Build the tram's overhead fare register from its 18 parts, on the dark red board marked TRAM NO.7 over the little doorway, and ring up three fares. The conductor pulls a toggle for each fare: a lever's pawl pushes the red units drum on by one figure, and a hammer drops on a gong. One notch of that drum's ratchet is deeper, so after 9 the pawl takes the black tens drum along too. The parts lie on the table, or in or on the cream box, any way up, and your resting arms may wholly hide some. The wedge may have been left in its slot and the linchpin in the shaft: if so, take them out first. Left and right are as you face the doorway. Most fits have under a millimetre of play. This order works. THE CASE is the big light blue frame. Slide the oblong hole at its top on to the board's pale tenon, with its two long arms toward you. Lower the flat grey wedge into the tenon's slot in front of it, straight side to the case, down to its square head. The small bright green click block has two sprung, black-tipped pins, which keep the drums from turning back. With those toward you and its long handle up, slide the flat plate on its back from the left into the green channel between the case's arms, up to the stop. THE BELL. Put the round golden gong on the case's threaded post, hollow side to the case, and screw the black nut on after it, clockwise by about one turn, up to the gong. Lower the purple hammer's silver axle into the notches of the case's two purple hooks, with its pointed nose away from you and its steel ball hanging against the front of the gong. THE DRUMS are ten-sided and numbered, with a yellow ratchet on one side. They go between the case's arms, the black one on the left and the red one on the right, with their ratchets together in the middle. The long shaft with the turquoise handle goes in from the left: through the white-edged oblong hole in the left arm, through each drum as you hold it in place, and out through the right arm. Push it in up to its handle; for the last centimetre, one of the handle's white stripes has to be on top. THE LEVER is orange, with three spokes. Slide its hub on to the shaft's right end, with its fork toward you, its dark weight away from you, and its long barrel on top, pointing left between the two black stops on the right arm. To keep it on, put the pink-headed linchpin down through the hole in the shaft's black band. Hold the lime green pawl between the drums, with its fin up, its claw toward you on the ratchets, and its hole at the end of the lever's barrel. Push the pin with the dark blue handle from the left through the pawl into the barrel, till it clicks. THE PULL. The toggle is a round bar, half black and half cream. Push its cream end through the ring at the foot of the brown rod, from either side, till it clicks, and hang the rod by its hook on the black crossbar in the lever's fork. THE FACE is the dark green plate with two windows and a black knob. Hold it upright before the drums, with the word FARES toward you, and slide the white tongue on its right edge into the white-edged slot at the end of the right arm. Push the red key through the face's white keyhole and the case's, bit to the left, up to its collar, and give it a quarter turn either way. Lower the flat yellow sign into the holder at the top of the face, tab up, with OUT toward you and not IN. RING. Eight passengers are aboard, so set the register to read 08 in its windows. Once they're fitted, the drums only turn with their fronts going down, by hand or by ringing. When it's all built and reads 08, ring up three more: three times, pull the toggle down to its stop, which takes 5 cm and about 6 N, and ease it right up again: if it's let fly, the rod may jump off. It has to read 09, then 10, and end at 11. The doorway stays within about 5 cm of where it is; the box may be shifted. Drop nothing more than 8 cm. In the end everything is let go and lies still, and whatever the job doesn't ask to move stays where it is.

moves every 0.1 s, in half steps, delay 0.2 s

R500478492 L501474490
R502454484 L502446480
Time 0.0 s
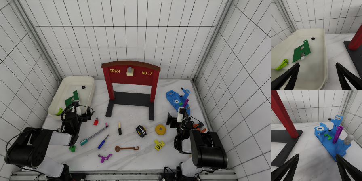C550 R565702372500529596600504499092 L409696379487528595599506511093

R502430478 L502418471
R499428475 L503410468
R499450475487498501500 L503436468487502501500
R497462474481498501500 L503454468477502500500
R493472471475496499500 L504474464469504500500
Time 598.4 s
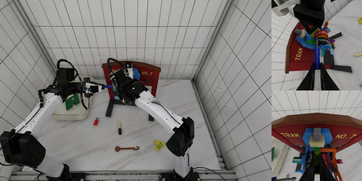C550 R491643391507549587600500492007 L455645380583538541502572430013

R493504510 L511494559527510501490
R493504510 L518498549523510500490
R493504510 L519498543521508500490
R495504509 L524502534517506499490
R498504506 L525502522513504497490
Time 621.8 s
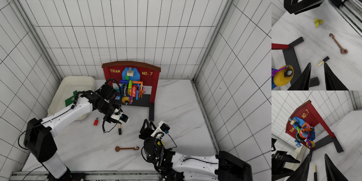C550 R517674344495507600575566499034 L481682347556583495452527416032

R495490495501496511500 L480560451498506529500
R493494494500496506500 L483542464500506523500
R493494496500496506500 L479538465502506523500
R493496496501496504500 L473542463501506525500
R496498499 L468556452498508529500
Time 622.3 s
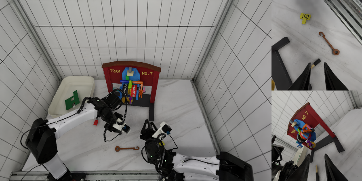C550 R517673343495506600571570500034 L480692338544589489445517418032

R496498499 L473542461499506525500
L473532470502506521500
L473526476503504519500
L470528473502506521500
L473522476503504518500
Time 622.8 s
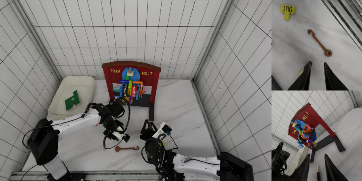C550 R517673343494505600570571500034 L477701330531594484440507421032

L478514483504504516500
L479512486503502513500
L482506491503502511500
L478508488503502511500
L478508488503504511500
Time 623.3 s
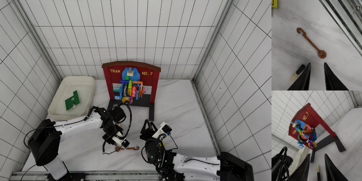C550 R517673343494505600570571500034 L474706325523596483437501423032

L480508488503504511500
L482504491504504509500
L485500494504502509500
L486498498504502507500
L487496501503502505500
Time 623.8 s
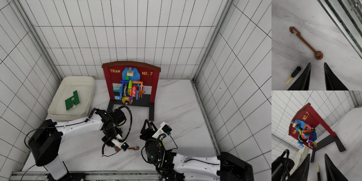C550 R517673343494505600570571501034 L472708323519596482436498424032

L487494501503502505500
L487494501503502505500
L488494499503502505500
L490494499
L492494500
L496494501
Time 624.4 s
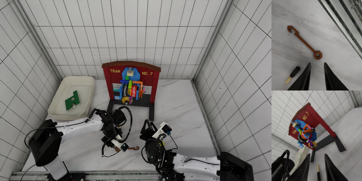C550 R517673343494505600570571501034 L472708322517597482435498424032

L498494499
L500496500
hold
hold
hold
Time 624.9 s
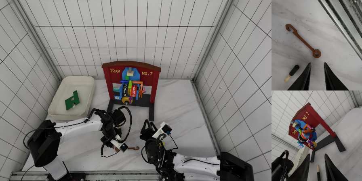C550 R517673343494505600570571501034 L471708322516597483435497424032

hold
L504510499501502498511
L506520500503502497511
L509530498504504495506
L509536496504504495500
L513534499504504495500
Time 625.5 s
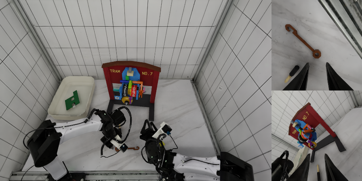C550 R517673343494505600570571501034 L470709322516597483435498424042

L515532500
L514524502
L510526501
L508528500
L507534498
